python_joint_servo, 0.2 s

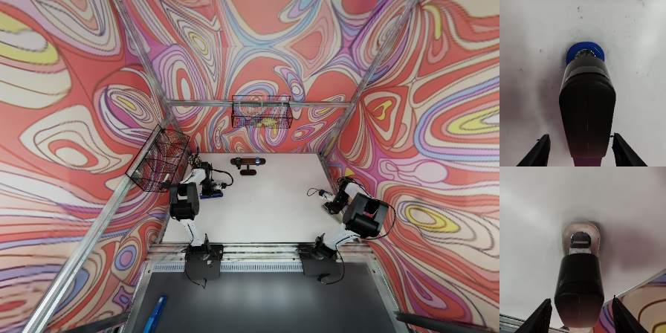R joints -30 97 60 -57 9 -69, 220 -465 47, -13 -11 -99, 63 -78 1, 56. L joints 3 108 75 -56 -1 88, 344 326 45, 1 1 -100, -100 -10 -1, 55. Camera -108 64 896, 62 0 -78, 0 -100 0
right.servo_j([-0.519, 1.692, 1.050, -0.987, 0.163, -1.203])
right.gripper.move(0.056)
left.servo_j([0.049, 1.893, 1.312, -0.976, -0.015, 1.538])
left.gripper.move(0.055)

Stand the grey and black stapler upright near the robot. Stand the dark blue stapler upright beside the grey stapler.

right.servo_j([-0.519, 1.693, 1.027, -0.961, 0.161, -1.209])
left.servo_j([0.050, 1.892, 1.285, -0.959, -0.015, 1.519])
